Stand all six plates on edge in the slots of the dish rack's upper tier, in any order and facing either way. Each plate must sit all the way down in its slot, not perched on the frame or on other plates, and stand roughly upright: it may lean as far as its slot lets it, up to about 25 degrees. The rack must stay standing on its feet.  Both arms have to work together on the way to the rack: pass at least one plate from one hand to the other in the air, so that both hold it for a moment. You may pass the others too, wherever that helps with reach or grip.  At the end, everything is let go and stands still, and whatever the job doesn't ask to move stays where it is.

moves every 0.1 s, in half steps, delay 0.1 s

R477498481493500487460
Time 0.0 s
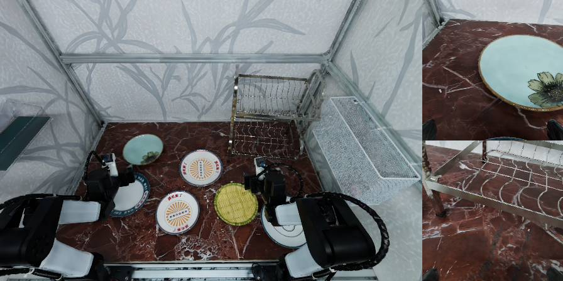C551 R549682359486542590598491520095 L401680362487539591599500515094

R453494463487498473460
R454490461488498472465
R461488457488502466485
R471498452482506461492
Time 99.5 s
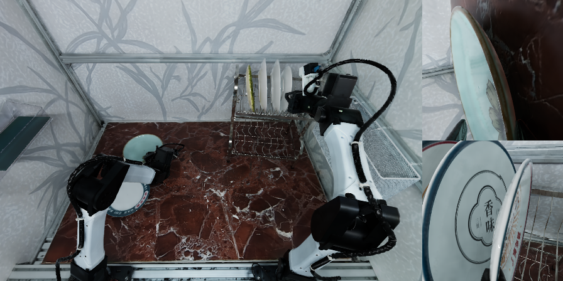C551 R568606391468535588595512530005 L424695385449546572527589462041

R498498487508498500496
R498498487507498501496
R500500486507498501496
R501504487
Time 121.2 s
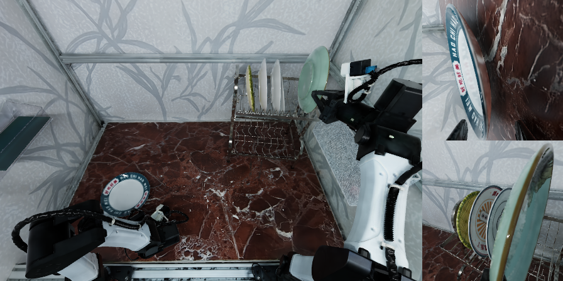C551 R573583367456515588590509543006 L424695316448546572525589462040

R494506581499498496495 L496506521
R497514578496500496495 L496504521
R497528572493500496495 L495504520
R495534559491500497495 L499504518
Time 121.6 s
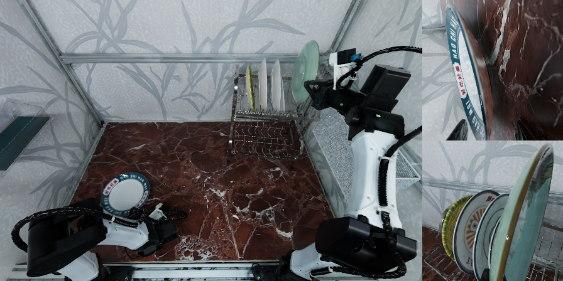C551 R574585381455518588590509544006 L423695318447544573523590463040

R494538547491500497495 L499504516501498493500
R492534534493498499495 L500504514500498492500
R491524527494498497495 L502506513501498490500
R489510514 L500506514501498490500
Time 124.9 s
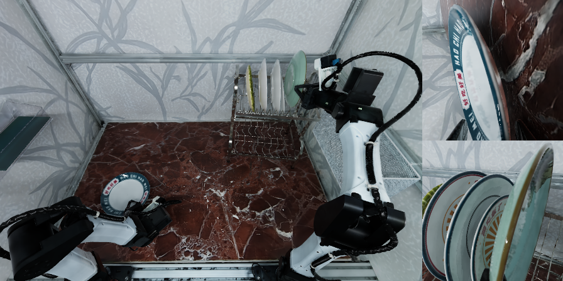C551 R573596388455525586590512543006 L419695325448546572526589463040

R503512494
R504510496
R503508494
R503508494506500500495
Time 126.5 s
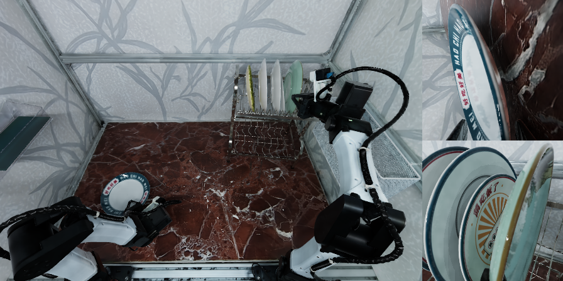C551 R573605388456523587590511543006 L419695325448546572526589463040

R503528494
R503534497
R503536497
R504534499
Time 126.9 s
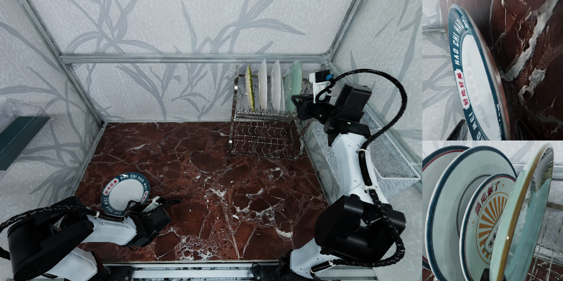C551 R573605388456521587590508543006 L419695325448546572526589463040

R504532499494500503495
R500500500500500500495
hold
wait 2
R500500500500500500535 L500498500501500501460
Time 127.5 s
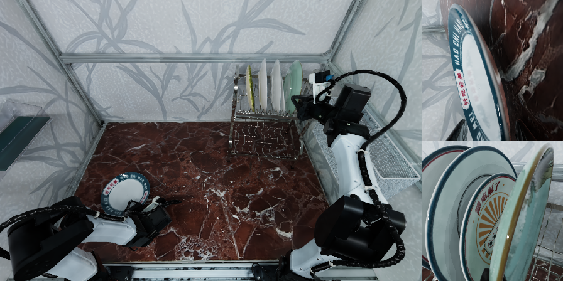C551 R573606388456521587590508543006 L419695325448546572526589463040

R500500500500500500535 L500500500501500501460
R500508500497500500523 L501498501501500501484
R501534499487502504500 L500494503
R504550504482502507500 L500490506507498501500
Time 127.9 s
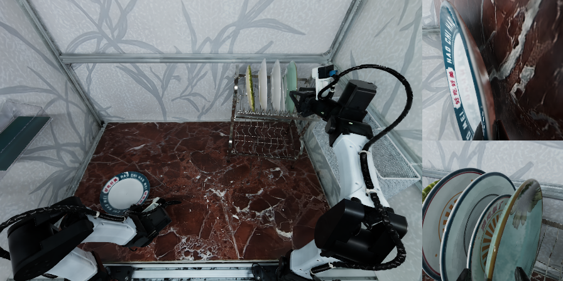C551 R573599387456515588590501545040 L419696324449549571527587460006

R504552504482502507500 L500488506509498503500
R501552504482502507500 L500488506509498503496
R500548506483502506500 L500486506506498503496
R504530476487502504500 L497482506506498503496
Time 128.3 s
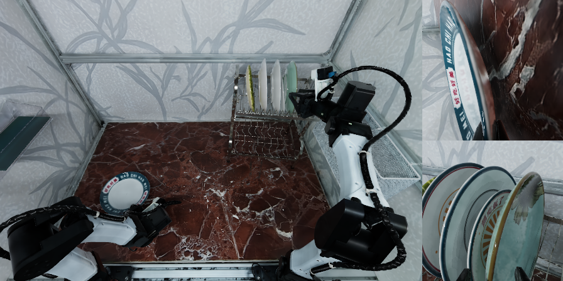C551 R572602387455518588589504545040 L419696324449548571527587460006

R509514448492502503500 L499480507506498503496
R511504425492502503500 L502478507507500501496
R500488428503496497500 L504448510508500500496
R489488439511488491500 L504418510508500500496
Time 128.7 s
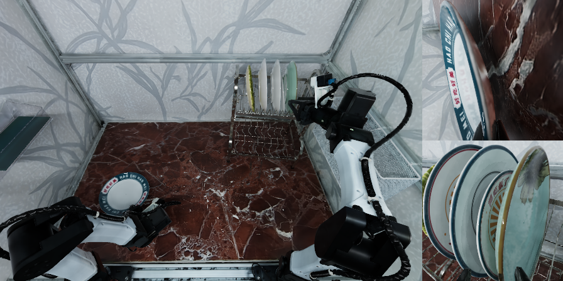C551 R572603379456520587590507544040 L418696323448549570526587459006

R478506454513482490500 L504394510508500500496
R485514475510486493500 L504416510506500503496
R474516472515482487500 L503428503494508509496
R456514463522476483500 L503436500485516513496
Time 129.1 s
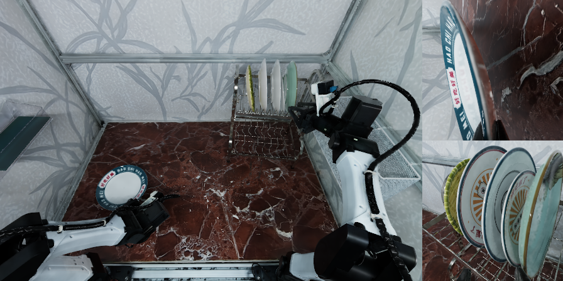C551 R569605373449519584586502551040 L420683325450547572529588462006

R458506465521478484500 L506446500485516510496
R450504466525478483500 L523450508482522505496
R439510469527474481500 L530462509475528503496
R440522470522476483500 L531470508473528502496
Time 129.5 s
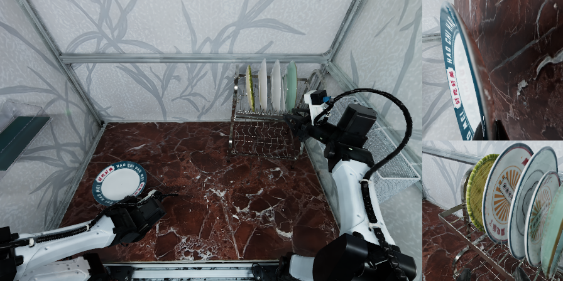C551 R561608367442516580580491560040 L420676325453550573520586454006

R439524471522476483500 L536466512475532500496
R439528471525476483500 L541464512473534499496
R440530473524476484500 L543464513476534496496
R439532471524476484500 L544460515477534495496
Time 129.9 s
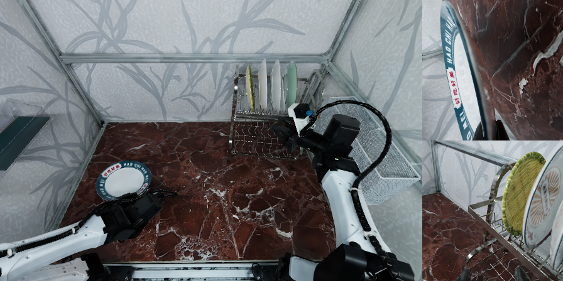C551 R550614362433514573570481569040 L423672325461558571510580441006

R437534473525476483500 L545460513479536493496
R440534473524476484500 L545460513480536492496
R439536471525476485500 L547458515480538489496
R439540471525476485500 L550456515480540489496
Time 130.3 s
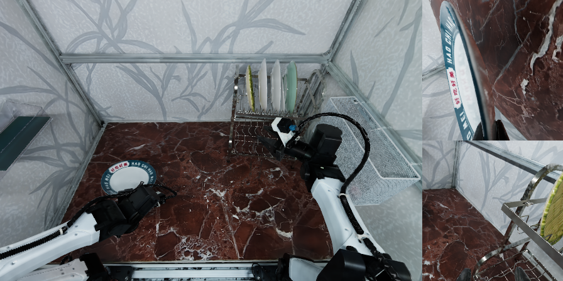C551 R540621358425513565559470575040 L425669326468566569500572431006

R440540473524478487500 L551454516481538488496
R440540473525478485500 L554452516483540486496
R442542471527478487500 L554452516484542485496
R442544471527478487500 L553452515484542485496
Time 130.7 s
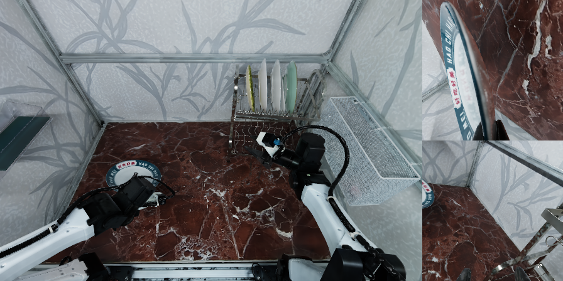C551 R529629353418512556547459578040 L428665327476573564489563423006

R441546468525478488500 L554452513486542483496
R440546470525478488500 L558448515486544483496
R443550473522478488500 L558450515487544482496
R444556474522480488500 L560450516487544482496
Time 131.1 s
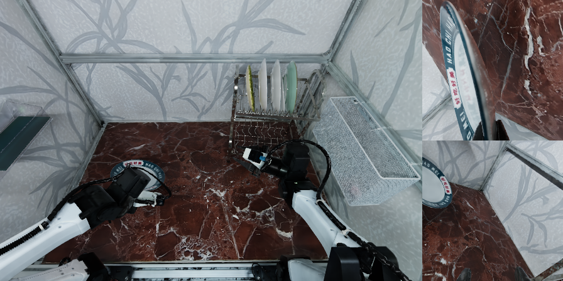C551 R519635347412511545533447578040 L430661327485580558478555419006

R444560474521480487500 L558454515486546480496
R444562474520480488500 L560454513486546480496
R443560476520482488500 L560452513487546479496
R443562476521482490500 L562450513487548479496
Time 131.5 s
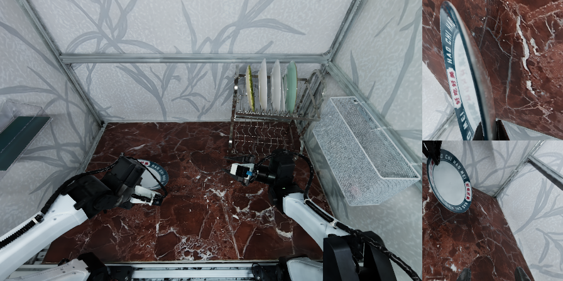C551 R509644341407513534520438576040 L432658328492586551466545418006

R446560475521484490500 L562452513488546478496
R444560477522484488500 L561450512490548476496
R447554480524486490500 L561452509490548476496
R450552482522488491500 L560452510491546475496
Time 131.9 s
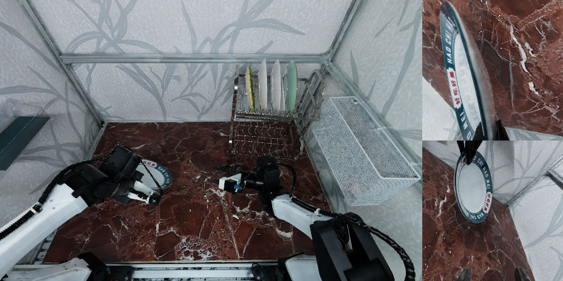C551 R498652335404515523507430571040 L434655328500591542454537419006

R467542491515492493500 L558456509494538475496
R473534496514494494500 L557458508497536475496
R475528500514496494500 L554460508497532475496
R473528499511494494500 L554460508498530473496
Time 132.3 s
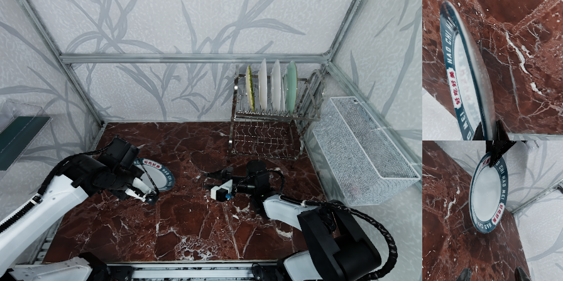C551 R492656332403516518500425566040 L436653328504593536445532423006

R476526502510496496500 L552460509498528473496
R480520506508498497500 L552460509501526473496
R483514509508498497500 L552462509501524473496
R483512509507498498500 L551462510502524472496
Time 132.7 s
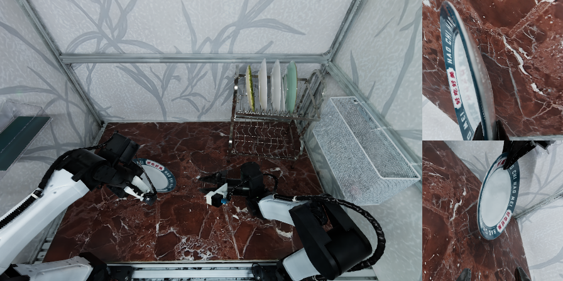C551 R489659331403517515496422563040 L436652329506595532441529425006

R482510510507498498500 L550462509502522472496
R482512510507498498500 L550462509502522472496
R486510512 L550462509502520472496
R493506513 L551464510505518472496
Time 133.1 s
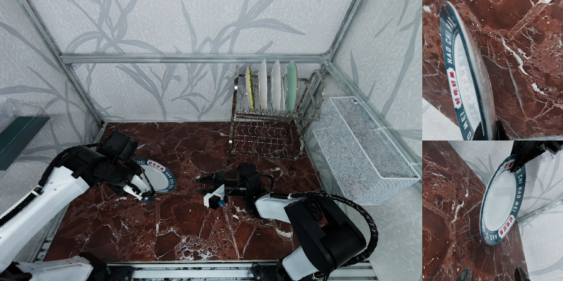C551 R487660330402517513494421560040 L437652329507595530438528426006

R496506513 L550466509505516472496
R496506513 L550468509505514472496
R497506511 L550468509505514472496
R497506511 L545470508504512473496
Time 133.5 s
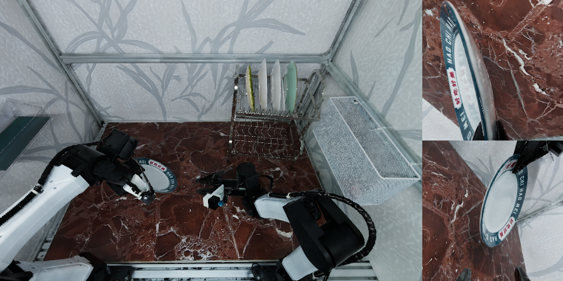C551 R486661330402517513494420559040 L438650329510595530437529428006

R499506510 L540478505502510477496
R499502507 L531488502501508482496
L525494500500506486496
L517498497498504490496
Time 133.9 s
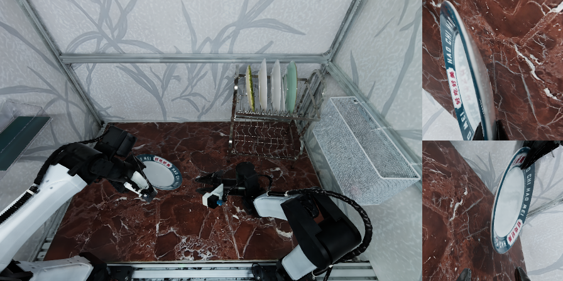C551 R486661332402517514494420559040 L442648330518593531437535431006

L510498498498502493496
L504500499
hold
hold
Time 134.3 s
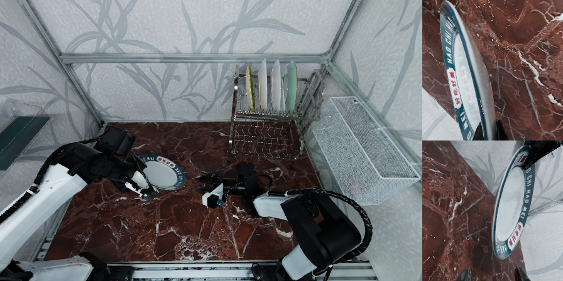C551 R486661332402517514494420559040 L443648330521593530437537431006

hold
hold
R477504498499502501528
R455506495497502503528
R441508498497502503515
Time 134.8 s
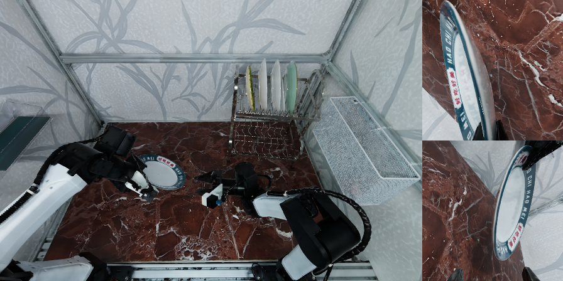C551 R483662331402517513494420559067 L443648330521593530437537431006

R446504507497506503500
R458498515500508503500
R476494513500508503500
R480496512500506503500
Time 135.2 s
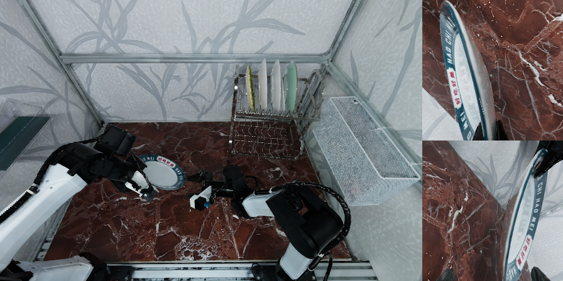C551 R475663331402517513494420560068 L443648330521593530437537431006

R482498510
R479500507
R480498506
R483498506
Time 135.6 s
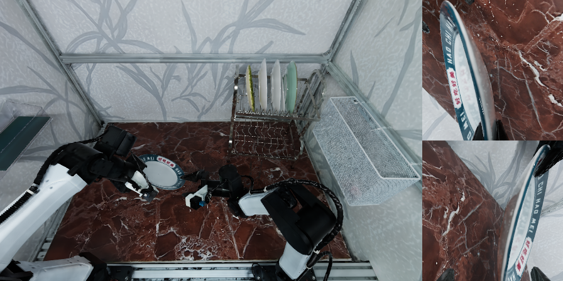C551 R472664332403517514495420560068 L443648330521593530437537431006

R483498506
R482500505
R487500502
R493498502
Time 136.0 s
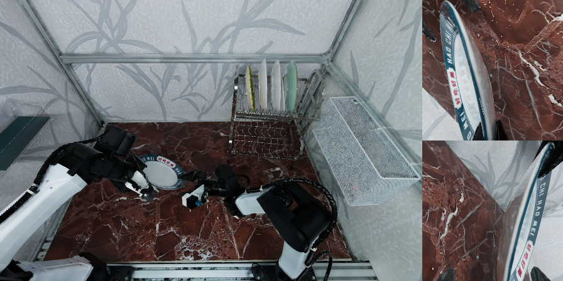C551 R469664332403517515495420560068 L443648330521593530437537431006

R499496501
R499496501
R499496501
R499496501
R499496501
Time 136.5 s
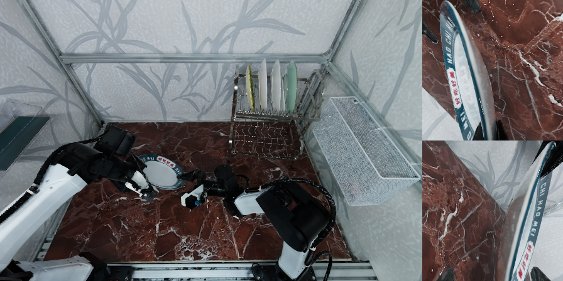C551 R469664333403517515495420560068 L443648330521593530437537431006

hold
hold
hold
hold
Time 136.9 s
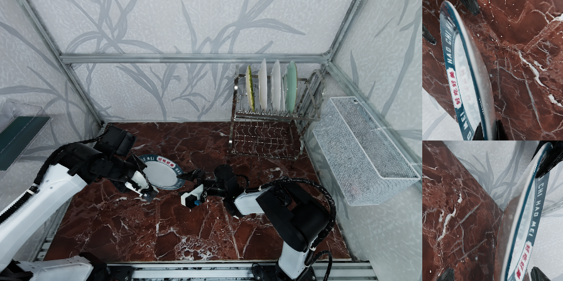C551 R469664333403516515496420560068 L443648330521593530437537431006

R500500500500500500460
R500500500500500500460
R500500500500500500460
R500500500500500500472
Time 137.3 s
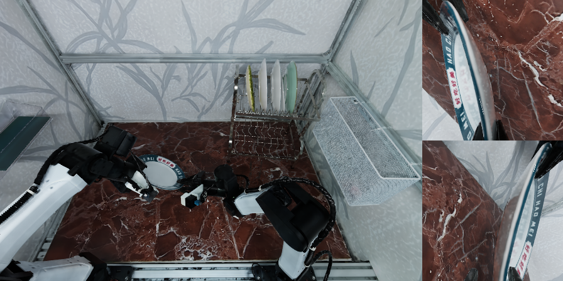C551 R469664333403516515496420560019 L443648330521593530437536431006

R500500500500500500482
R501502499500498500495
R501502499501498499495
R501502499501498499495
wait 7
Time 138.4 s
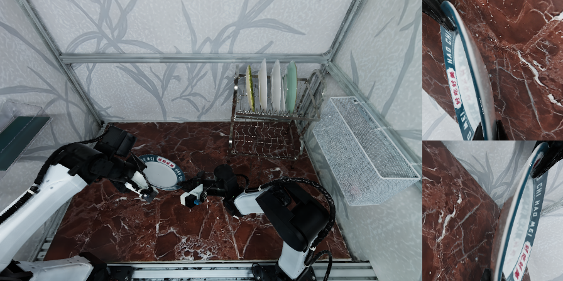C551 R469664333403516515496421561006 L443648330521593530437536432006

hold
hold
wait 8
L501498501501500499536
L501498501501500499536
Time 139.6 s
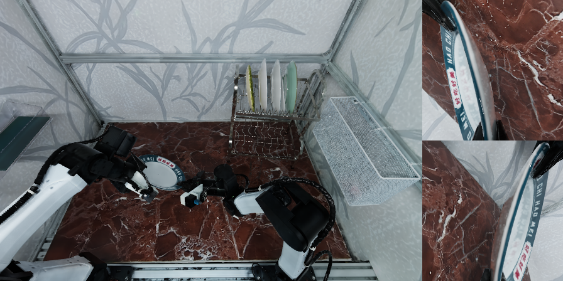C551 R469664333403517515495420560006 L443648330521593531438537431016

L499500499500502503524
R497478506503504508496 L496512490493504507500
R499476507503504508496 L497514492493506507500
R499476507503504508496 L497512492493506507500
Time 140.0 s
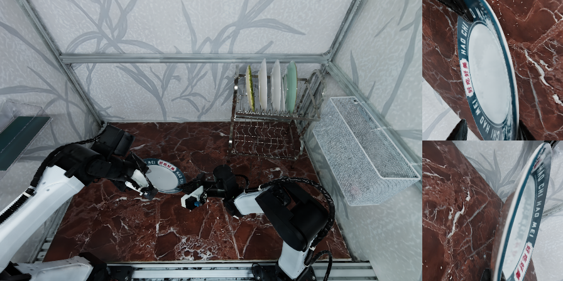C551 R469667332403520513492422562006 L444646331523591534440540431040

R499476507504504510496 L497512492494506506500
R497474509506504508496 L497512492494504506500
R497476509506504508496 L497512492494504506500
R522482526500508506496 L490486485493502504500
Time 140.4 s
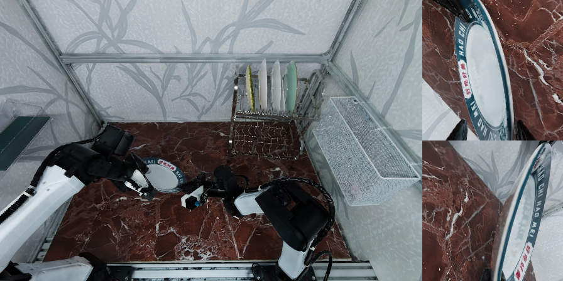C551 R469666332403518514494421562006 L443646331522592533439539432040

R545486546494512506496 L484456479
R547492543493510504496 L485448478
R554472530490512504496 L474460478
R552450506486510506496 L461480477
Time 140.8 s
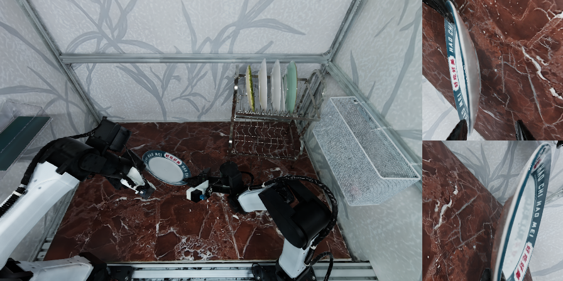C551 R476665340404516522501423564006 L442640329522592532437538432040

R556430491485510507496 L453480477
R558412486486510509496 L450478480
R559414488483512509496 L446480481501504496500
R562432488479512507496 L442488483503506494500
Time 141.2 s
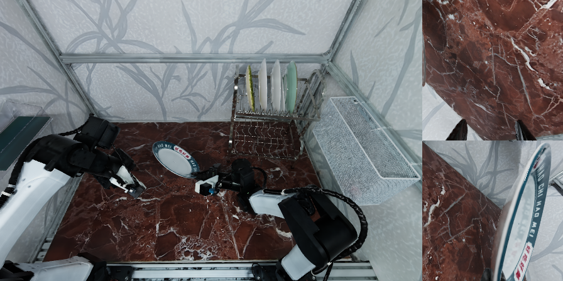C551 R485651339405511528511425565006 L433638328518593530439535429040

R561448483473512505496 L466492484501506496500
R559456482473512505496 L490498485501508496500
R559454482473512505496 L507502484499508496500
R560450481475512506496 L508502486499506496500
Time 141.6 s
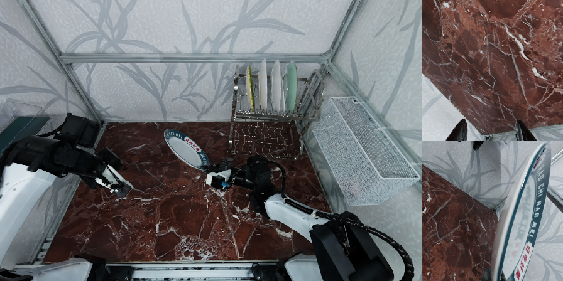C551 R494639338406507534520430569006 L427637328518593532438536430040

R560450481473514508496 L508502486497504494500
R559452482473514508496 L507502487498504493500
R559452482473514508496 L507502487
R561452483473516508496 L504504490
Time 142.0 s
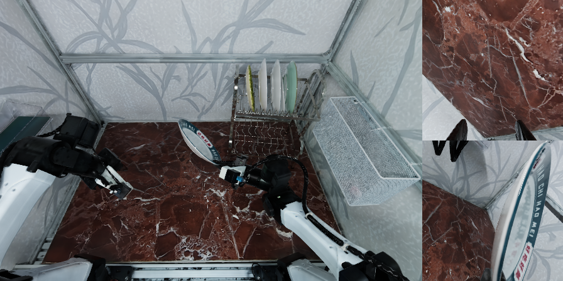C551 R503630336409504541529435571006 L428637327521593531438537431040

R559446485475518509496 L503504494
R559434485478518512496
R559426485479520513496
R561426483479520513496
